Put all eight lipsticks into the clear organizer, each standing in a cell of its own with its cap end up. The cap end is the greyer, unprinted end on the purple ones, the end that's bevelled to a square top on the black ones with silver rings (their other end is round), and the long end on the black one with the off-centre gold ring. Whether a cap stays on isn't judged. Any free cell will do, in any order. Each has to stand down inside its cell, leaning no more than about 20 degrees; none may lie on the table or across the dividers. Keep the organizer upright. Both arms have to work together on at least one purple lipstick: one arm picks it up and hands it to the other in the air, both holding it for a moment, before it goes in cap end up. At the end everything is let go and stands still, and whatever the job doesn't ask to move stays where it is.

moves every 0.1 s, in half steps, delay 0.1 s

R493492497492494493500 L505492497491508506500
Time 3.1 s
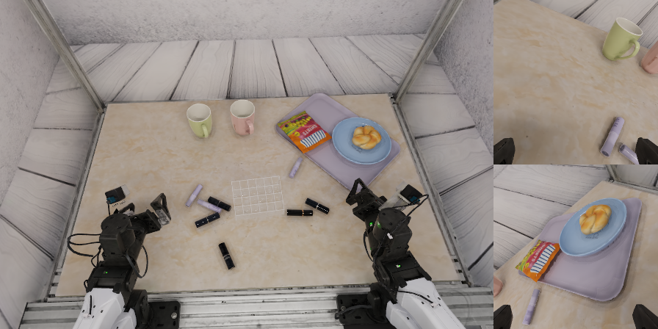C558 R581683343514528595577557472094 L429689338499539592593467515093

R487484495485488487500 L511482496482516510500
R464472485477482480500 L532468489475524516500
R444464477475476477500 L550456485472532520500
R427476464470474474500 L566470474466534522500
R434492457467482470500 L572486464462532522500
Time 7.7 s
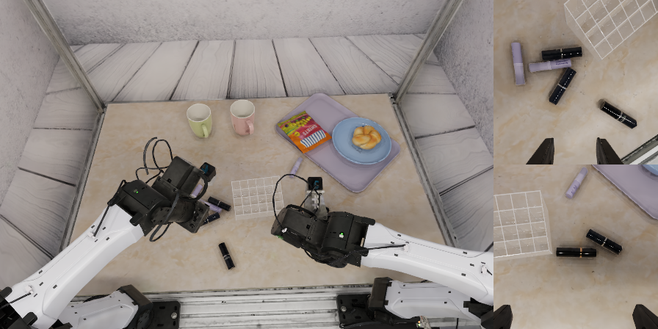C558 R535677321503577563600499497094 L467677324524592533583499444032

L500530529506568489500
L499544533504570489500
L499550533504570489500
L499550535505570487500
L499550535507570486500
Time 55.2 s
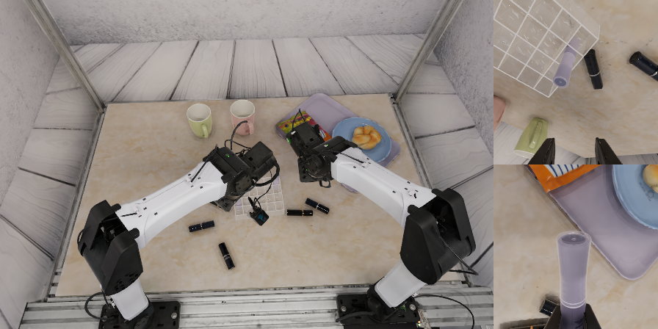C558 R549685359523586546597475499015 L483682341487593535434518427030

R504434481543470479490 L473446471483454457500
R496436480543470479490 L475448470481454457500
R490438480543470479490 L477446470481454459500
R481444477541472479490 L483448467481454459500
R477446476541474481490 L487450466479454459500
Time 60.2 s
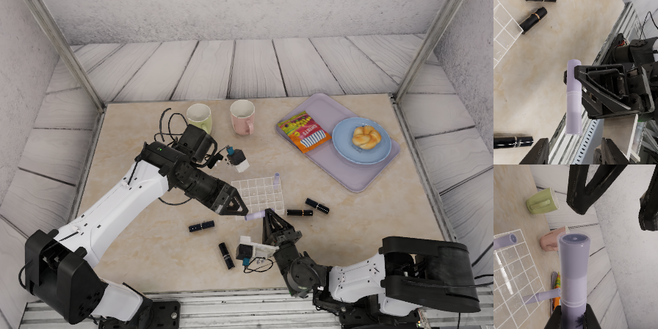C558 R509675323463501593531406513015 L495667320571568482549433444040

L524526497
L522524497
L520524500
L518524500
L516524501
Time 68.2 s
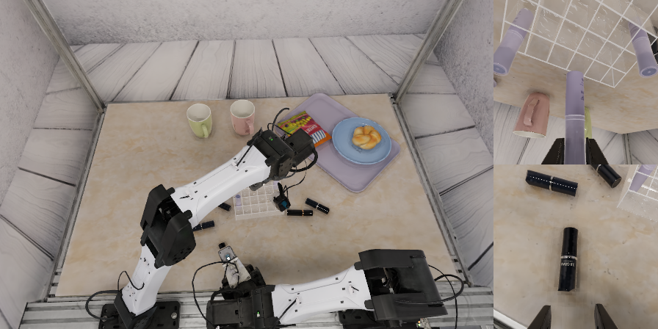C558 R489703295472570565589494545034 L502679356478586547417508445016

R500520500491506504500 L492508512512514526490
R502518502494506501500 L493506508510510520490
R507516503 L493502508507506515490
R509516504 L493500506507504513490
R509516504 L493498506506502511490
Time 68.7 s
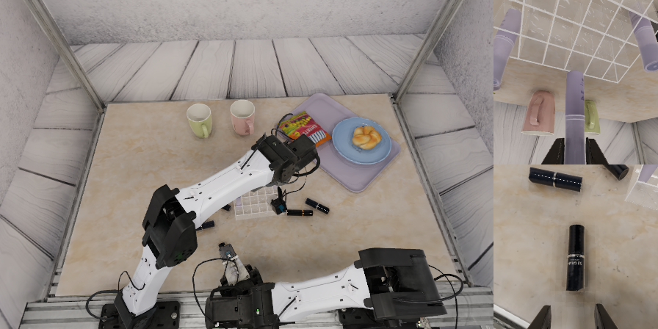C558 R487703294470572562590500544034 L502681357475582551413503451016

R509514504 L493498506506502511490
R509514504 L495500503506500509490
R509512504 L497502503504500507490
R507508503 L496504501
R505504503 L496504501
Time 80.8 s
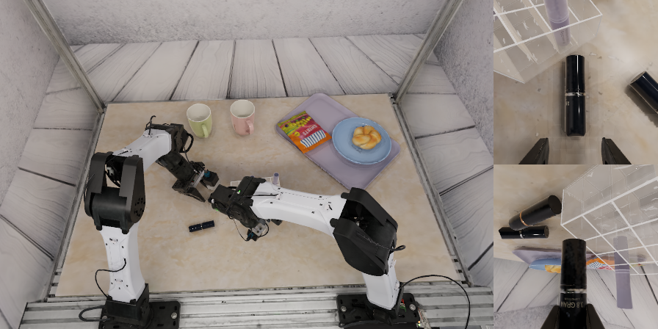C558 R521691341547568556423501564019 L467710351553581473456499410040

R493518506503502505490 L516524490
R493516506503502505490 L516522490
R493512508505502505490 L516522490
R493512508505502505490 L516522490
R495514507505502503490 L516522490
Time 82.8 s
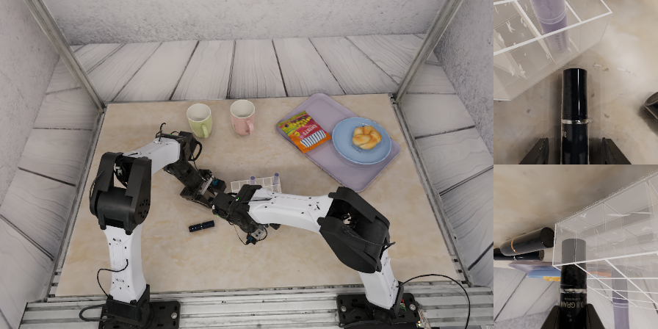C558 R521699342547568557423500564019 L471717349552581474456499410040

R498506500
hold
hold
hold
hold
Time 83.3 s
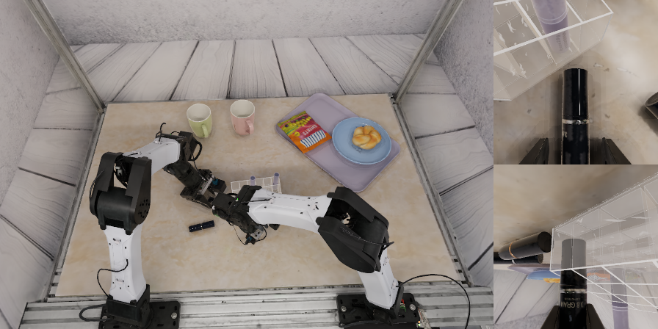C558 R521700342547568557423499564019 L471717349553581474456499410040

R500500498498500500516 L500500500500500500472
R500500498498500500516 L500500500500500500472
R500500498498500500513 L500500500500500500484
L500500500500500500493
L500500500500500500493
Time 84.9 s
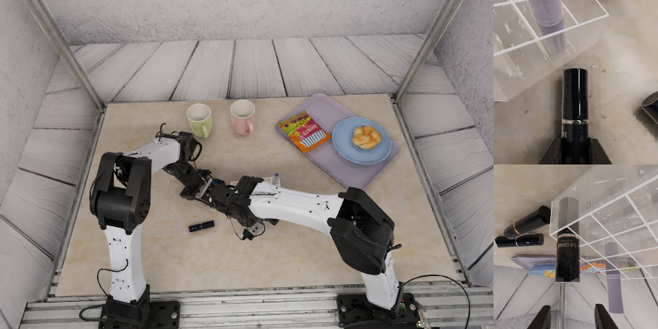C558 R519691341545571554425497566034 L471716348552581472456497410020

R524466499494526548500 L501460504506506509490
R524472497494528550500 L501454504507510521490
R525476495495528552500 L502448502509518535490
R526478497495528554500 L501448494512520545490
R528480496496528556500 L494450481513522552490
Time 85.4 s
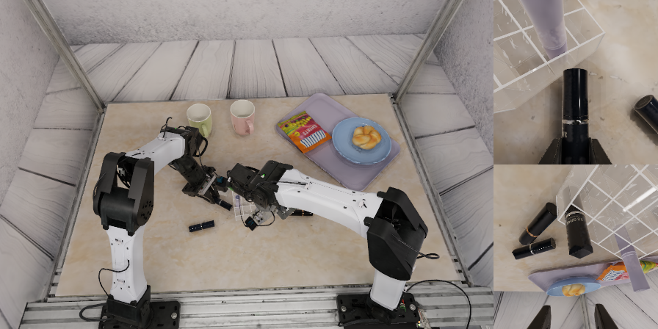C558 R526687341533584543439484578034 L473712348544584470452494413019

R528480498496528556500 L491450475514520554490
R526482499496526556500 L491442475520520555490
R526484499496526556500 L493436477524518554490
R528490498498526556500 L495434477530518553490
R529492500498526558500 L495434477532518553490
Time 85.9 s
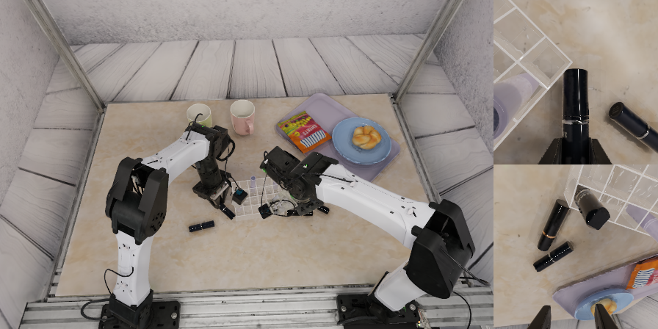C558 R536685339516593533461475588034 L476708342513595470441483421019

R527496500498524558500 L498434480535516550490
R525498503500524559500 L499434484539516549490
R524502505500524559500 L501434487543516546490
R522506506502522559500 L502432489546516543490
R518508508502522559500 L505432495550516541490
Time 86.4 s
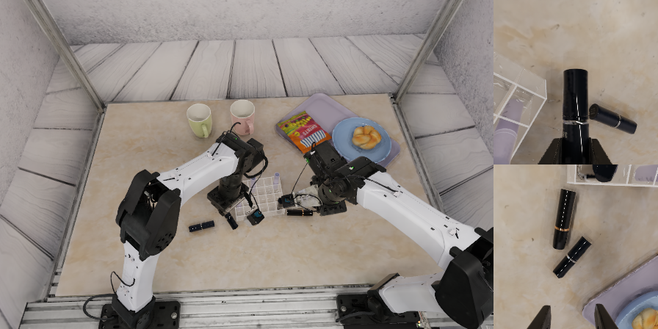C558 R547688337495596527487473595034 L481702334482597485435477428019

R517510511504520558500 L504430501551516538490
R515512511506518558500 L508430509555518535490
R513514514508518558500 L509430512556518531490
R511514514508516558500 L508434519557518529490
R508512519510516557500 L509436525559518526490
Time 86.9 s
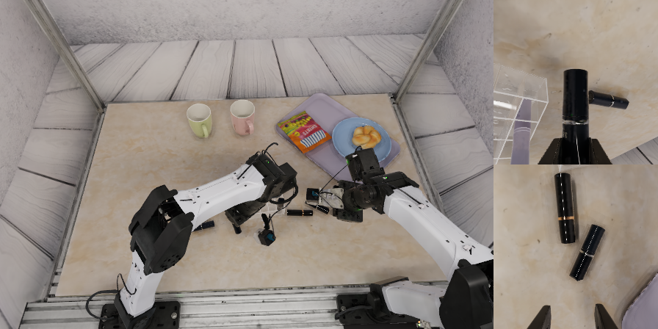C558 R557696335473593524516480597034 L487696329462592511429479432019

R507510521512516557500 L513438530560520524490
R504510520514514556500 L515440534562522522490
R500508520514516556500 L516444537563522519490
R498510521512516555500 L515450540563524517504
R495506524512516555500 L515456542565524515490
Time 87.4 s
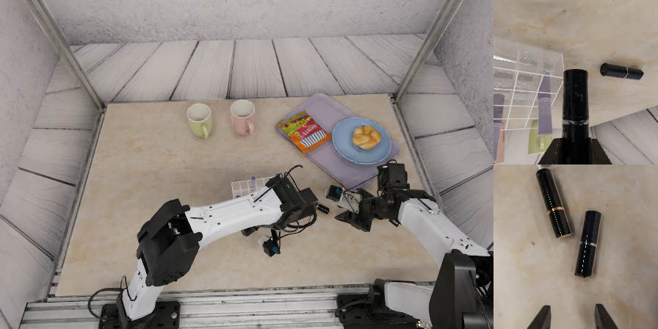C558 R563703335451583528538491592034 L491691330455579541422487439019

R493502524511518553500 L517458543564526511493
R488492523513512540500 L517456539552520505493
R486484521514508530500 L517458539541512500493
R488478523515504521500 L518458537532508495490
R492482518512504518500 L517466533526504497490
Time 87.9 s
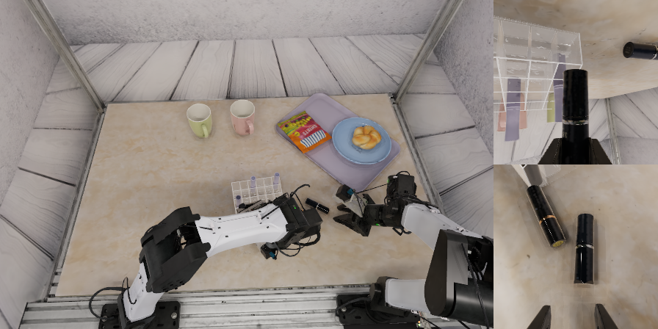C558 R563707336438571533548501588034 L494691333455565562416493446019

R495486513510506516500 L517470531522504497490
R496490511508506517500 L519476531520504498490
R496490509508506517500 L519478531520504498490
R496488511507504513500 L516476527518504498490
R496486511508502510500 L512474526518504500490
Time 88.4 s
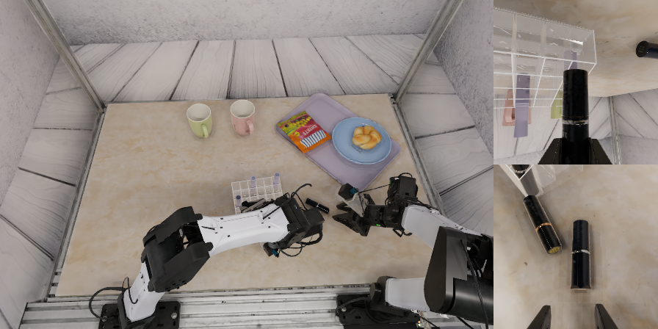C558 R562707336435567536551504586034 L495691335457563564416497446019

R496486511508500509500 L509470525516504501490
R496486509508500509500 L509470525516502501490
R497488507508500507500 L509470525516502501490
R497492505505500505500 L507470523516502501490
R498496502 L502474518515504501490
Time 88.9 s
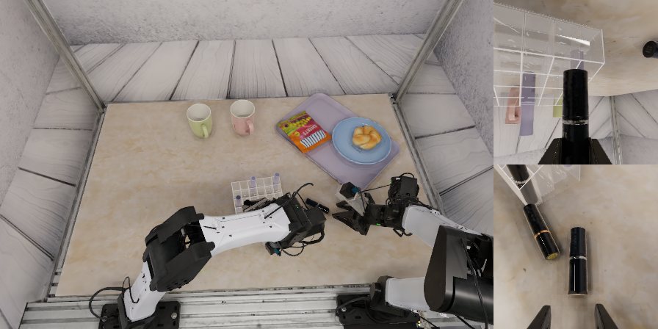C558 R562706337433563538551503586034 L497691336458562566415499447019

L499480513511502502490
L500484508506502501490
L501490504504502499504
L500492502502500500490
L500494500500500498493
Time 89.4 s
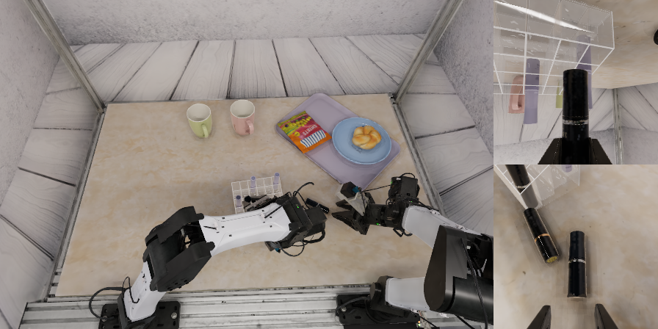C558 R562705338432562538551503586034 L497689337458558569415500448019

L500496500500500498493
L500496498500500498493
L500496498
hold
hold
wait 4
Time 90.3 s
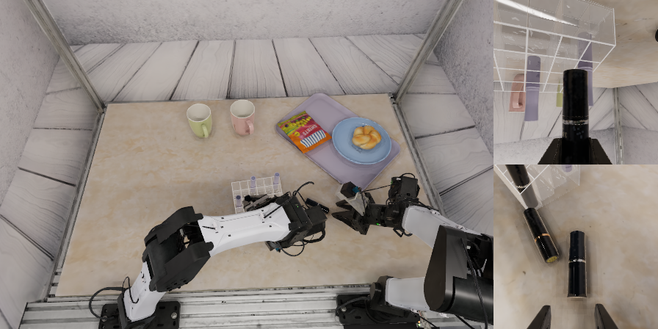C558 R562705338432562538551503586034 L497688338458558570415501448019

hold
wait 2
R501504504500500498505 L500510498
R500510510500500498505 L502516498
R497514513 L502524498
R493518516 L500530498
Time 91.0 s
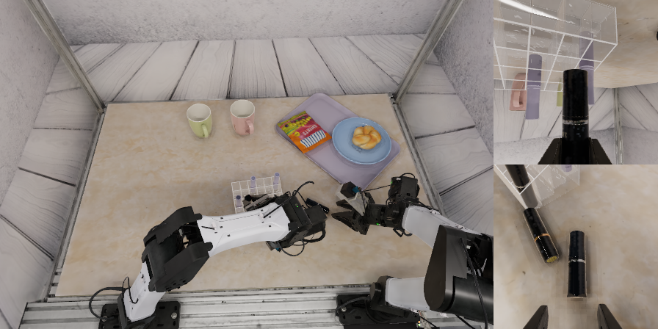C558 R562706338432562538551503586039 L497688338459558570415502448019

R489520517 L496532501
R485520515 L496532501
R487520515 L498530500
R487518517 L498528500
R489518517 L498526502501500504490
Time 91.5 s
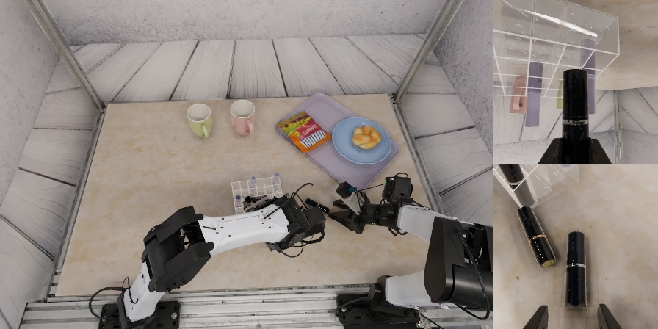C558 R560709339432562538551504586039 L498690338459558570415503448019

R489518515 L497526507503500503490
R489518515 L494524509503498505490
R489516515 L494522511506498507490
R489516515 L494524509506498507490
R491514514 L492526510504498507490
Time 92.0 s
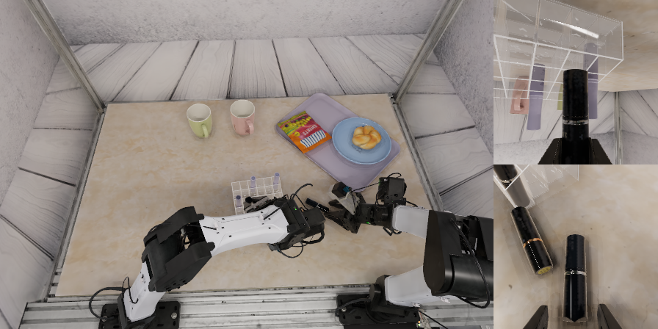C558 R558711341432562538551504586039 L498691338460558571415505448019

R493514514 L491534508504498507490
R492514512 L491536506502498508490
R492512512 L493542504500500508490
R492512510 L495544503500500508490
R494510509 L494544501498500509490
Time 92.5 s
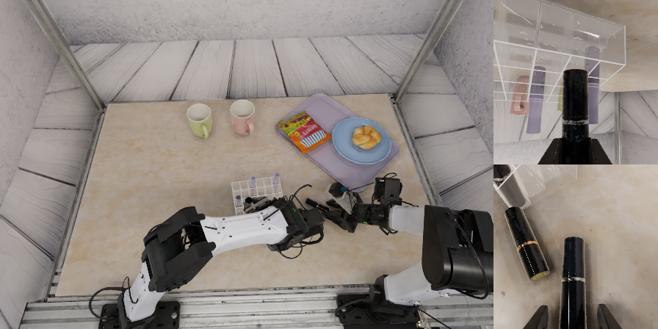C558 R556713342432562538551504586039 L498693338460558572415506448019

R495508507 L494544501498498509490
R497508507 L494548501498498509504
R495508505 L497554503498498509490
R495508505 L496558501498498509493
R495508505 L496550501497498507493
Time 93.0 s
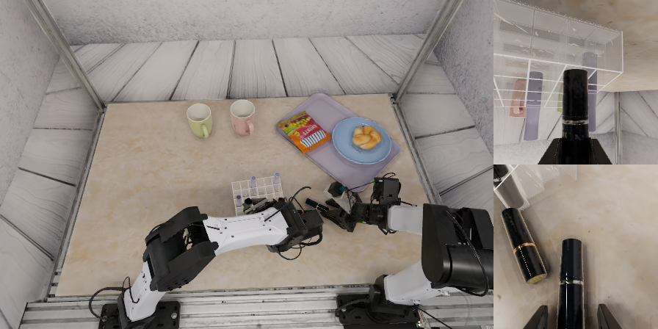C558 R556713342432562539552503586039 L498695338460557572414504448019

R499506504 L494540501499498504493
R501502504 L494532501
L494530501
L494528501
L494528501
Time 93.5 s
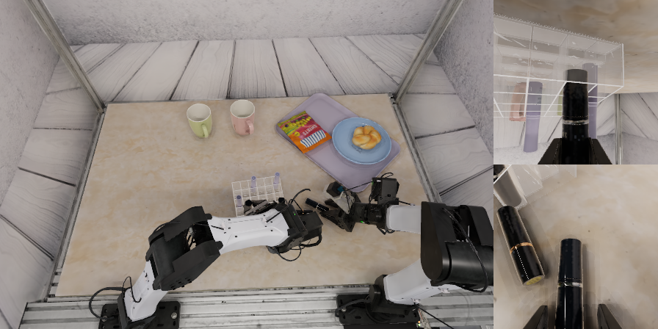C558 R556714343433563539552503586039 L498697338460557572414504448019

L494526501
L496518501
L496508501
hold
hold
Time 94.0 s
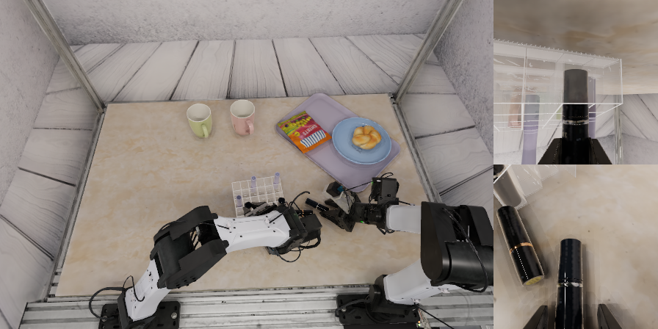C558 R556714343433563539552502586039 L497701339458557571415502448019

hold
R500500500500500500473 L498498498498500502516
R498500500500500500473 L498498498498500502516
R498500500500500500485 L498498498498500502512
R500500500500500500493
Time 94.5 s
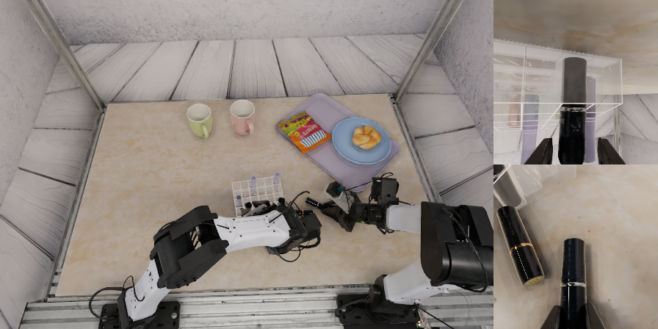C558 R556714343433563539552503586019 L497701339458557571415502448034

R500500502500500500493
R500500502500500500493
hold
hold
R500478502 L502480502
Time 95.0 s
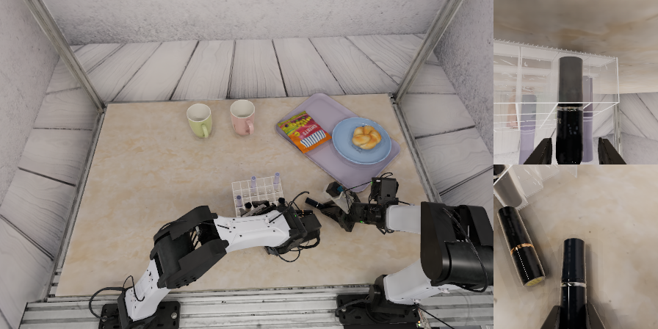C558 R555714343433563539551503586019 L496701338457556571415501448035

R500456502 L504462501
R500446500504494491490 L504438501
R498442500508486482490 L502420500
R493450497510478471490 L498430498497496486500
R490458492509472465490 L493442495493490475500
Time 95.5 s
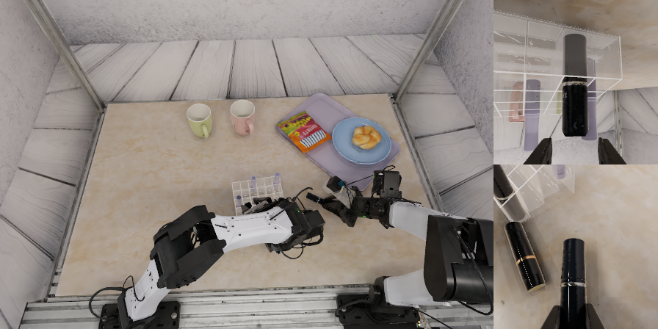C558 R555707344434565538549498587019 L498695339457556570415500448035

R488460490510470459490 L486458493488484462500
R488458490509468457490 L486468493484482452500
R484456491511468457490 L483478489483480446500
R484456491511470457490 L480488484480480445500
R480458492513470456490 L480498482480480443500
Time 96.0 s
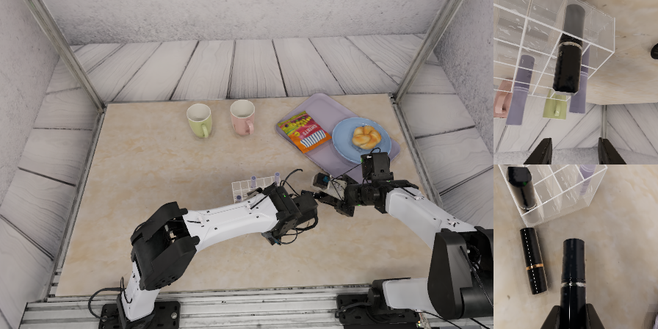C558 R550699345443576531529483594019 L493689339462569561422511438035

R478456494513470454490 L482502481480480443500
R477454499513470454490 L480504482481480441500
R478454501515472454490 L480504482483480438500
R478462501513472454490 L480506482483480438500
R477470499510472453490 L480506482484482436500
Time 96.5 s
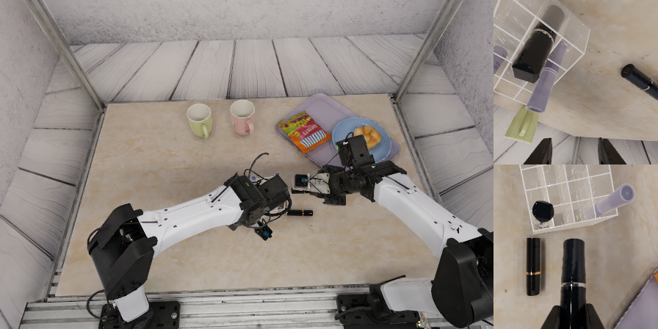C558 R541689346457586529503469595019 L483691336474585546438522425035

R476474501510472453490 L482508483484482436500
R476472503510474453490 L482508483484482436500
R475470505513474454490 L485506485486484435500
R477470507512472452490 L485508487486484435500
R477474507512472452490 L487508486489486437500
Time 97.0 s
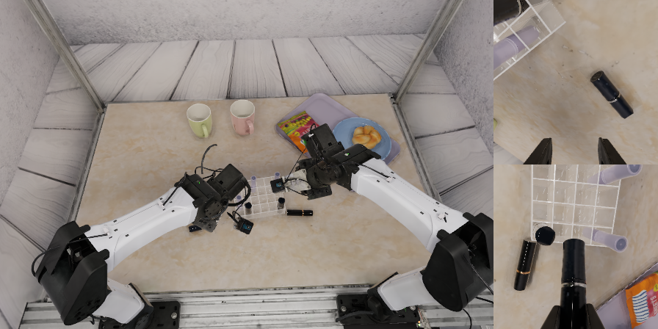C558 R531683347474592529476465590019 L470694332493594533460527413035

R479476507512472452490 L489506488489488437500
R479480507514472452490 L490506490491490437500
R481480506514472452490 L490506490491490437500
R483482508514470452490 L494504491493492436500
R483484508514470452490 L496504493495494436500
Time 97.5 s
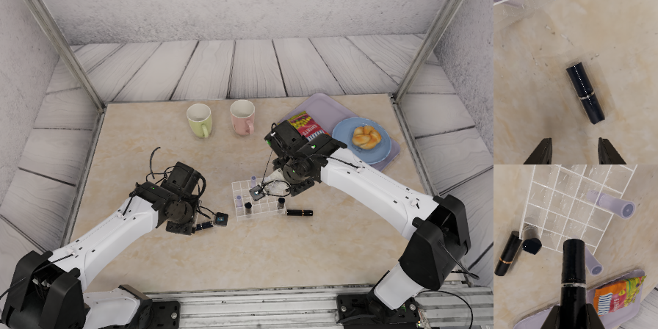C558 R522679349491594533451467580019 L459700328516596522486525404035

R488488509514470452490 L501502496496496435500
R488490509514470450490 L502500498497496437500
R491494508514470450490 L506498499499496437500
R494496509514468450490 L508496500501496436500
R506496507512478461490 L516494501504502450500
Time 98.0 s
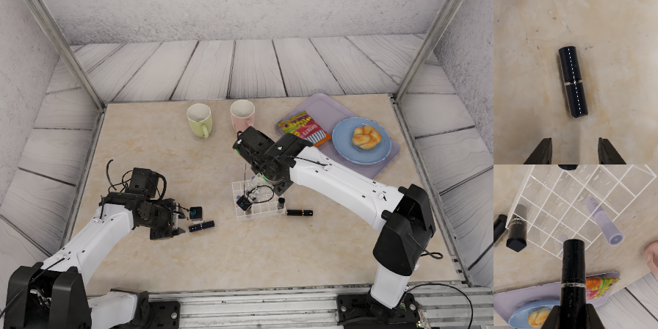C558 R514678350507591541429476566019 L451704325542589517509515402035

R508498507513476463490 L519494502504500452500
R508500509513476463490 L519492504504500452500
R506498509511480467490 L517494505505498458500
R504504509509480467490 L517494505506498460500
R506504509510480469490 L520490506508500461500
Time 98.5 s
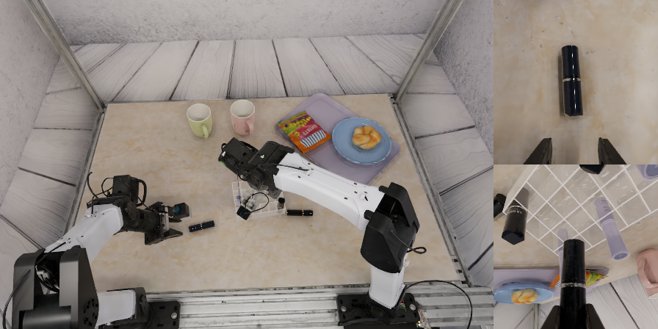C558 R512680350517586547417486555019 L449707324559579516520505402035

R506504509512480469490 L516492507506496460500
R506502507511482473490 L518490506507498466500
R509508506508482472490 L520488506507498468500
R513514505508484470490 L520486508509498467500
R515512505507488474490 L518486508511500473500
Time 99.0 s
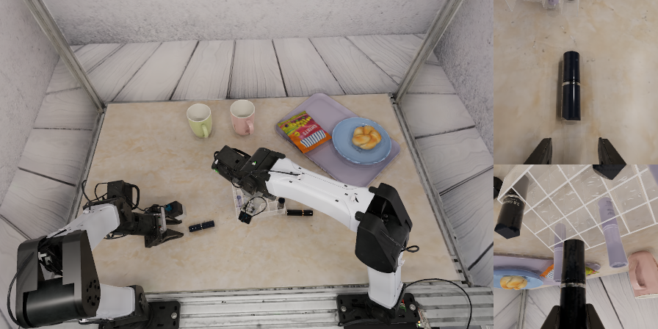C558 R511681351522582553411494546019 L450709324569570517526497404035

R513508505506490480490 L518486506512502479500
R513502503503494485490 L518482506513504485500
R513500503503496487490 L516484507514504487500
R513498503501496487490 L515484505512504487500
R513498503501496487490 L515486505512504489500
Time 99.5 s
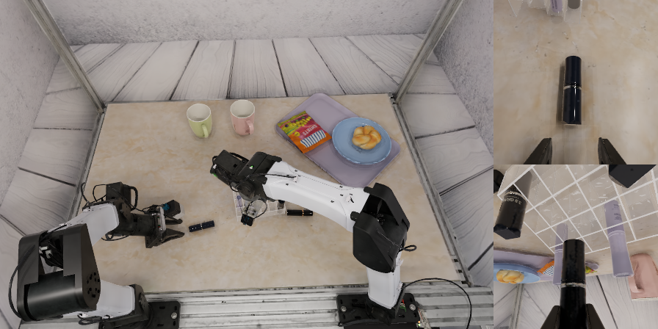C558 R511683351524580555410497543019 L450709325573566518528495404035

R511500502502496489490 L513486503510504490500
R508500500501498494490 L509490502509502492500
R506502499 L505490503507502496500
R504502499 L502494502
R503502497 L500496502
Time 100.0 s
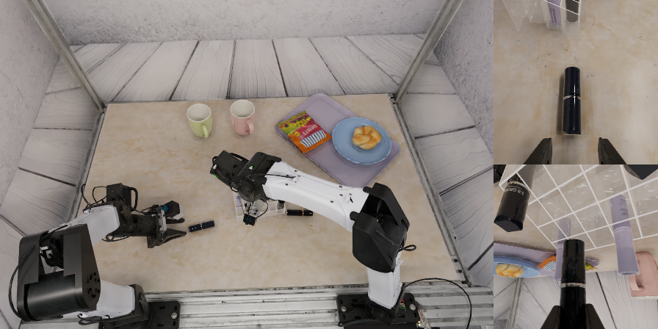C558 R512682352526578557409500541019 L452707325576562519526498403035

hold
hold
hold
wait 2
R504504501500502498490 L498506502498500500505
R509508502 L498512502498500500505
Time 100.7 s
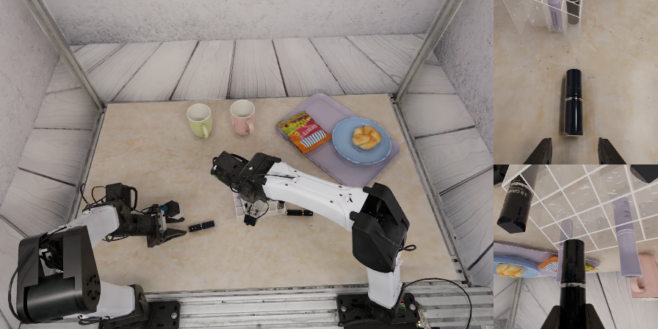C558 R512683352526578557409501541019 L452707325576561520526499403036

R509512504 L503516503
R509514504 L509520504
R504512507 L511524504
R502510508502502502490 L515524503
R500508508 L515524503
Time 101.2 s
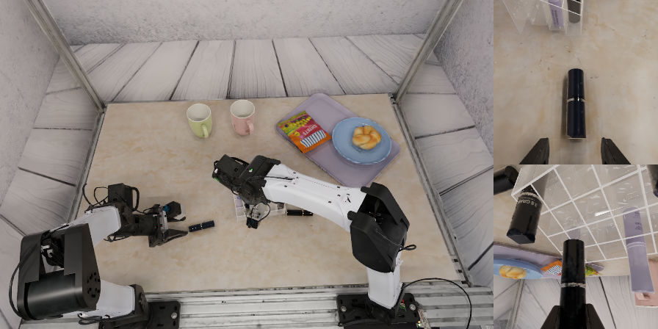C558 R514686351528578555409504541019 L453709326576561521525501403039

R498508509 L515522505
R498510511 L513522505
R498510511504502501490 L511522506
R497508513506500501490 L511522504
R497508515506500501490 L511520504
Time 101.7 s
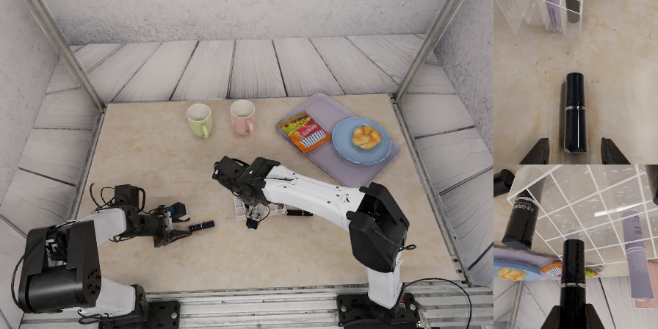C558 R513687351528578556409503541019 L455711327577561520525501403039

R497508517507502503490 L511520504
R497506517507502503490 L509520504
R497508515506502501490 L509522502495496503500
R499510513 L509522502495498503500
R498514511 L507520503495498503500
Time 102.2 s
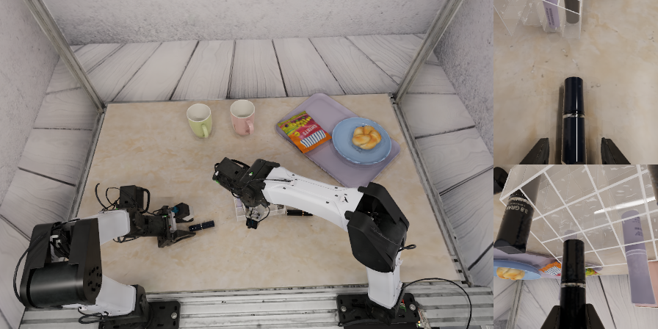C558 R513688352528577558409502541019 L458713327577560520525500403039

R500516508 L505520505495498503500
R499520506 L503520503495496503500
R501524504500500500490 L502520502495496503500
R501522504 L502518500495496503500
R501520504 L500516502495498505500
